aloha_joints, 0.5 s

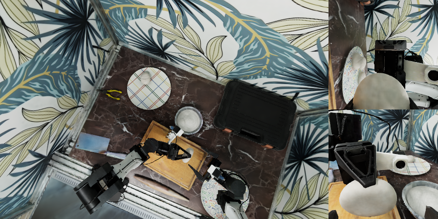R joints 21 98 29 65 -54 -5, 296 -40 158, 24 97 -4, 97 -24 1, 90. L joints -27 102 33 65 53 -85, 290 7 151, 17 -98 -6, 0 -6 100, 53. Camera 331 141 909, 14 6 -99, 42 -91 0
[-0.466, 1.789, 0.567, 1.130, 0.923, -1.477, 0.58, 0.369, 1.718, 0.507, 1.136, -0.943, -0.089, 0.99]

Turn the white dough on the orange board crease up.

[-0.426, 1.484, 0.731, 0.053, 0.817, -0.800, 0.46, 0.349, 1.268, 0.536, 0.043, -0.763, -0.416, 1.00]
